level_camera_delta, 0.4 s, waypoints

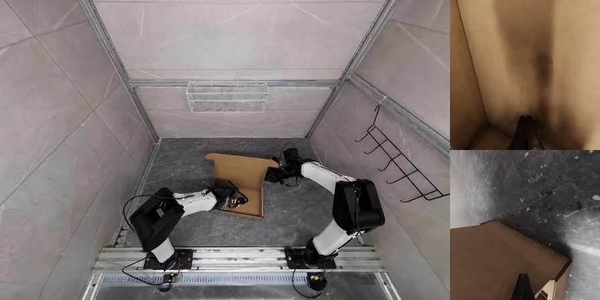R 210 703 398, -72 68 13, 66 73 -15, 0. L -11 786 326, 6 89 45, -11 45 -88, 0. Camera 801, 0 76 65, 100 0 0

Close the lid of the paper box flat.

R483466468502497508500 L492520479489503503500
